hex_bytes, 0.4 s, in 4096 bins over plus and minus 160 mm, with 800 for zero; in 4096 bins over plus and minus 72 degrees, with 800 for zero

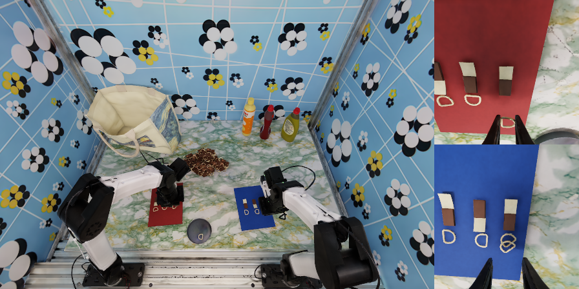R 198 840 348, -5 98 17, 98 2 17, 31. L -186 844 373, 0 100 0, 99 0 16, 16. Camera 886, -1 77 63, 100 1 0

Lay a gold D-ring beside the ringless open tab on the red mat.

7FC7FB801800800800A7B7F07F284C800800800E0E
